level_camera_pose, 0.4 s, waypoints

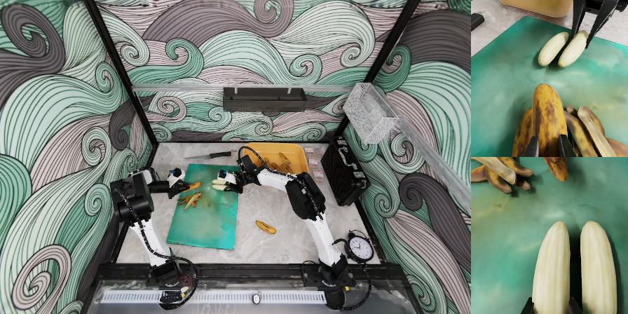R -46 855 522, -73 68 5, 5 -1 100, 24. L -240 820 507, 82 47 31, 38 -4 -93, 15. Camera 892, 0 76 65, 100 0 0
R489714381427568505505499600024 L440705377582547531538496407015

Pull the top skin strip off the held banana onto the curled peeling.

R488714381426567506505496600021 L438711379580550534539500408013
